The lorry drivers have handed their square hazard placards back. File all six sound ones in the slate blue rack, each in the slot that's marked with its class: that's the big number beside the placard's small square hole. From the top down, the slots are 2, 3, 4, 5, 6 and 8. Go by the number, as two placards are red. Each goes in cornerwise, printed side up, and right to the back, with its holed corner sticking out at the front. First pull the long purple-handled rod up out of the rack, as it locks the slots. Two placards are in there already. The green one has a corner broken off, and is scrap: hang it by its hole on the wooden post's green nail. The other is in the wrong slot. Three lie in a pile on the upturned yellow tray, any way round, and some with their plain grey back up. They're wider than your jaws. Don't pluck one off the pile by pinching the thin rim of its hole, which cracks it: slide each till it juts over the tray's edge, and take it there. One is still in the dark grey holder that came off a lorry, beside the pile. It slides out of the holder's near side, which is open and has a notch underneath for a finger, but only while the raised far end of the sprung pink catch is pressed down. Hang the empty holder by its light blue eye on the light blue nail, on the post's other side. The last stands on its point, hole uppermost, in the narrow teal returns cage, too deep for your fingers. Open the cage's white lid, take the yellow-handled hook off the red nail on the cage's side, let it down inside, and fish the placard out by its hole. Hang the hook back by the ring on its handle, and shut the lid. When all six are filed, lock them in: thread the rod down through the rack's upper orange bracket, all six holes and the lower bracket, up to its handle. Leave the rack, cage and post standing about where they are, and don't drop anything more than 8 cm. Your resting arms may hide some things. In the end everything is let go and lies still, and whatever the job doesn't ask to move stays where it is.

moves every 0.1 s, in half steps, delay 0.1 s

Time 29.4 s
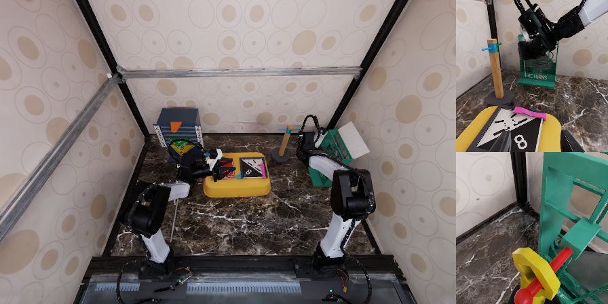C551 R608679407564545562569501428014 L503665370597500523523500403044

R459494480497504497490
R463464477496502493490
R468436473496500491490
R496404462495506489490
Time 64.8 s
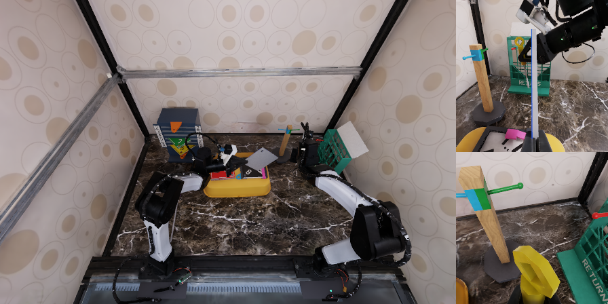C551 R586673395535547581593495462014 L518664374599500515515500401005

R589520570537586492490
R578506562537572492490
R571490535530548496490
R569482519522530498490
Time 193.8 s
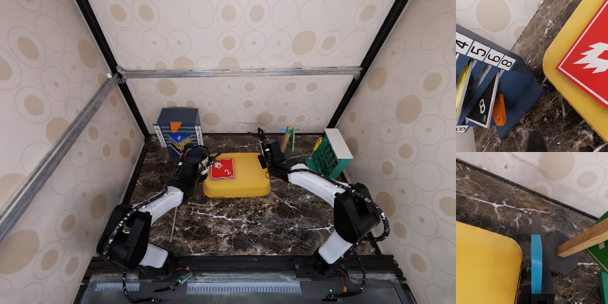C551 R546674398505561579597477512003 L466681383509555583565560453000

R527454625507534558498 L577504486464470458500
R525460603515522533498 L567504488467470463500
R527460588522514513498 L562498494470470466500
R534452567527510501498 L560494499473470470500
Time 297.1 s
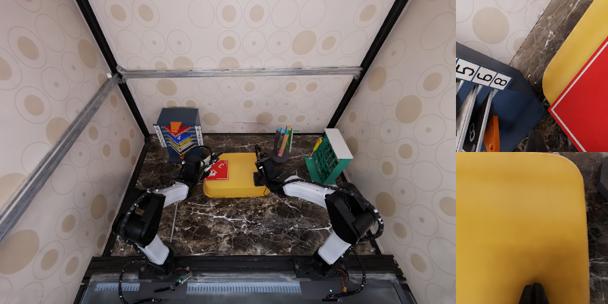C551 R536698377491574566599502511000 L469688392514552584564560452000

R507516486493498496500 L555530457431456456500
R505516486493500498500 L551538458430456463500
R505516486493500498500 L543546458433454472500
R507516486493500498500 L539540459436454478500
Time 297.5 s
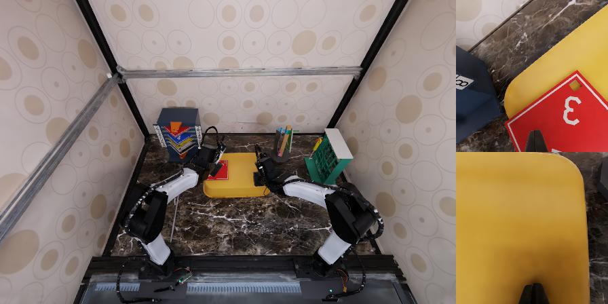C551 R536698377491574566599502511000 L482687390514571569583529453000

R507516488493500498500 L533532462442454484500
R507516488493498498500 L528526464443454488500
R505516486493498498500 L521524463447454493500
R505516486493498498500 L519522462446454498500
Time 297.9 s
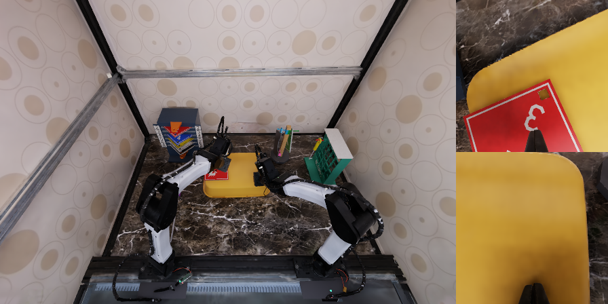C551 R536698377491574566599502511000 L490688390510584554594510467000

R505516486493500498500 L518524458446456500500
R507516486493500498500 L518522458445456502500
R507516486493500498500 L518522458447458502500
R507516488493498498500 L520520458446460500500
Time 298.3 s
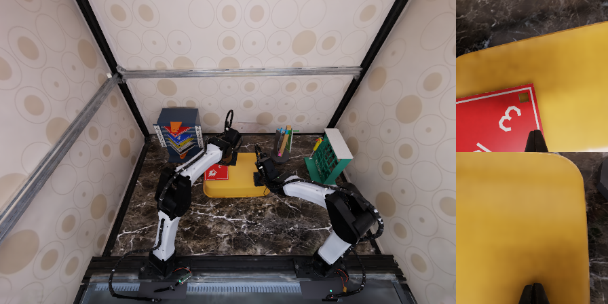C551 R536698377491574566599502511000 L497688391504592539599502486000

R505516486493498498500 L515528461454468500500
R505516486493500498500 L509532464463476501500
R505516486493500498500 L499544465472486503500
R505516486493498498500 L497548472480492503500
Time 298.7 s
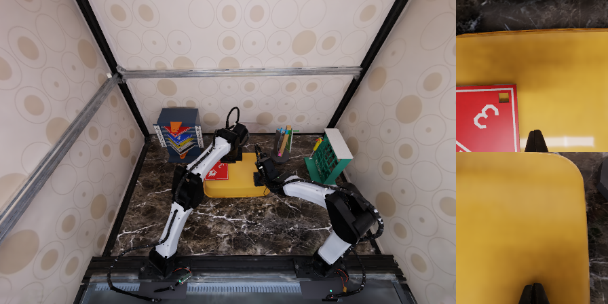C551 R536698377491574566599502511000 L502690391503596527600497500000

R507516488493500498500 L493552473485496504500
R507516486493498498500 L491558473487500506500
R505516486493500498500 L494542477489500505500
R505516486493500498500 L498516484494502502500
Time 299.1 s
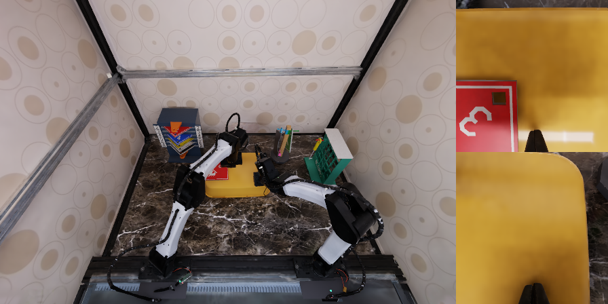C551 R536698377491574566599502511000 L500699389499598521600500502000

R505516486493500498500 L501498489
R507516488493498498500 L498498486
R507516488493500498500 L495498483494502502500
R505516486493498498500 L495498481494502502500
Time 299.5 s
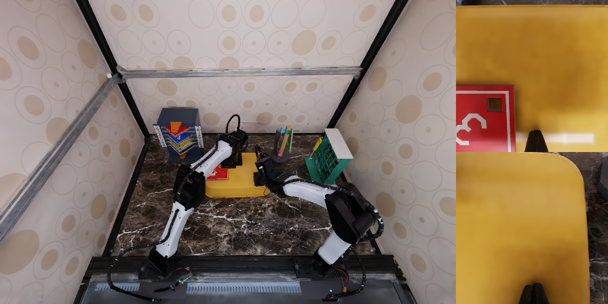C551 R536698377491574566599502511000 L501699390501597523600499502000

R505516486493500498500 L495498481494502502500
R505516486493498498500 L495498483494502502500
R505516486493498498500 L496498486
R507516486493498498500 L496496491
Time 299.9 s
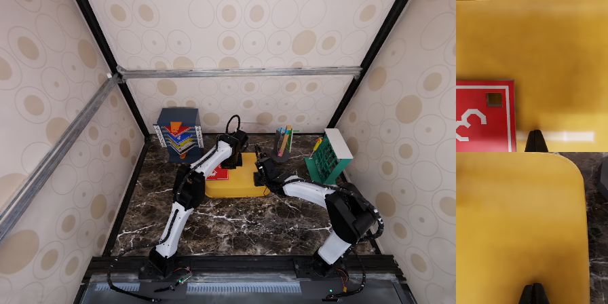C551 R536698377491574566599502511000 L501699388501598522600499502000

R505516486493500498500 L497496495
R505516486493500498500 L497496497
R505516486493498498500
R507516488493500498500 L501496502
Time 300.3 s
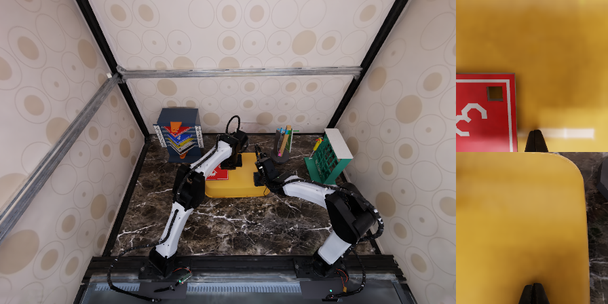C551 R536698377491574566599502511000 L501699387500598520600499501000

R505516488495498497500 L501496504
R505516486493498498500 L501496504
R505516486493498498500 L501496504
R505516486493500498500 L501496504
R505516486493500498500 L501496504
R505516488493500498500 L501496504
R507516488495498497500 L501498504
R507516488495498497500 L495498505
R505516486495498497500 L489496505
R505516486493500498500 L481498505
R505516486493500498500 L472498505
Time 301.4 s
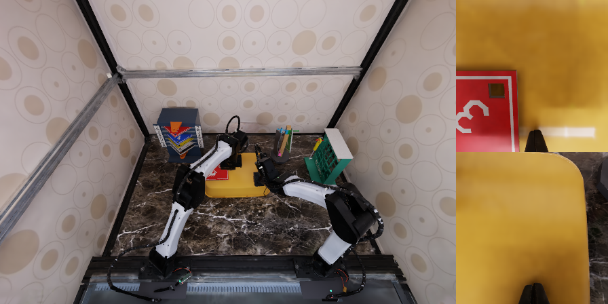C551 R536698377491574566599502511000 L500698386500598519600500501000

R507516488493500498500 L470500506
R507516488493500498500 L468502511
R505516488495498497500 L464504514
R505516486495498497500 L466504513
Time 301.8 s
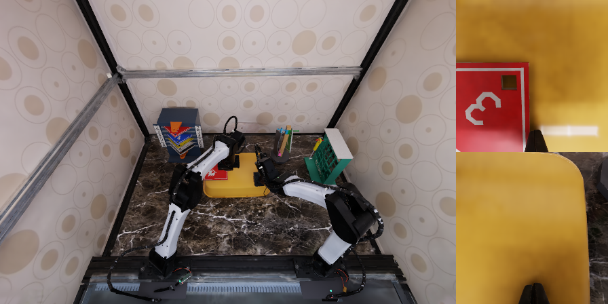C551 R536698377491574566599502511000 L496698386500598519600500500000

R505516486493498498500 L465506509
R505516486493500498500 L465508507
R505516486493500498500 L471508508
R507516488493500498500 L482508509
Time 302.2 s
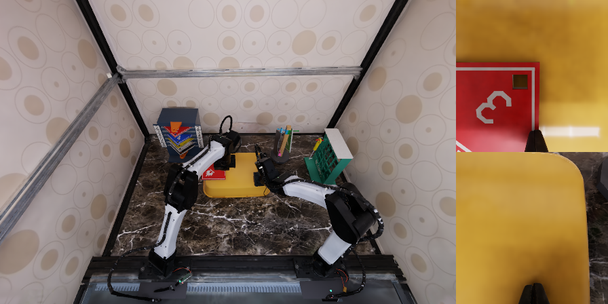C551 R536698377491574566599502511000 L492698386500598520600500500000

R507516488493500498500 L492508508
R505516488495498497500 L493508506
R505516486495498497500 L493508506
R505516486493498498500 L495508505
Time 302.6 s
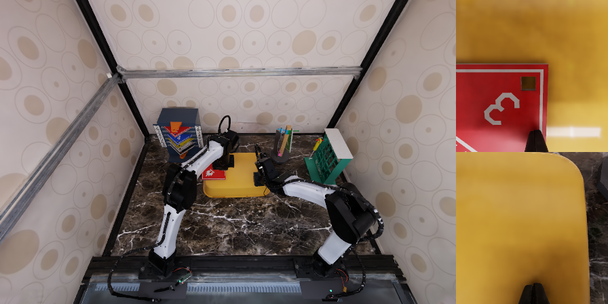C551 R536698377491574566599502511000 L491698386500598520600500500000

R505516488493500498500 L493508506
R505516488493500498500 L495508505
R505516486493500498500 L495508505
R505516486495498497500 L497508503
